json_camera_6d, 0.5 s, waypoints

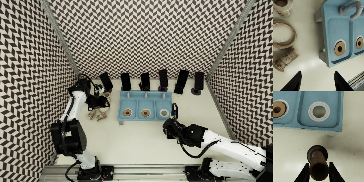R 203 223 785, -7 7 100, 100 -5 7, 29. L -201 94 853, 46 35 81, 89 -17 -43, 55. Camera 892, -1 -63 -78
{"right": {"position": [0.203, 0.223, 0.785], "rotation": [-0.053, -0.997, 0.063, 0.996, -0.049, 0.069], "gripper": 0.029}, "left": {"position": [-0.201, 0.094, 0.853], "rotation": [0.018, -0.921, 0.390, 0.887, -0.165, -0.431], "gripper": 0.055}}

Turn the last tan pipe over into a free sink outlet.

{"right": {"position": [0.185, 0.153, 0.764], "rotation": [0.093, -0.985, -0.142, 0.967, 0.056, 0.248], "gripper": 0.010}, "left": {"position": [-0.128, 0.069, 0.823], "rotation": [-0.137, -0.863, 0.486, 0.782, -0.396, -0.482], "gripper": 0.054}}
